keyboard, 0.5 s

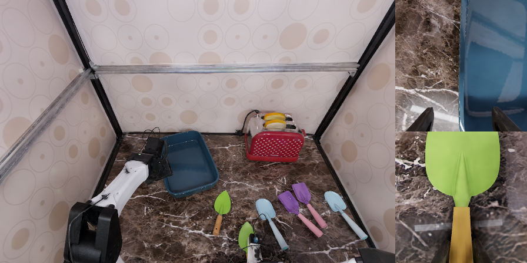R 164 827 134, 4 93 38, 99 1 -12, 22. L -172 722 453, 2 92 40, 93 -16 32, 60. Camera 847, -2 72 70, 100 2 0

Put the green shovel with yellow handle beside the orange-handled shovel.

R> a63 r45 w32 i1 e2 j1 x22
